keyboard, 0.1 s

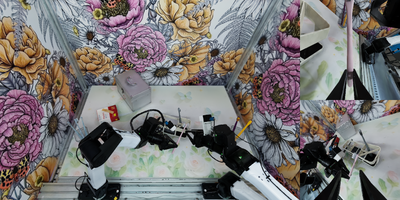R 200 678 365, -57 46 68, 81 47 36, 42. L 132 783 346, 91 38 -14, 13 -60 -79, 14. Camera 883, 0 76 65, 100 0 0

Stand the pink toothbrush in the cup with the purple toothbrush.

R> a4 f2 w4 L> x14
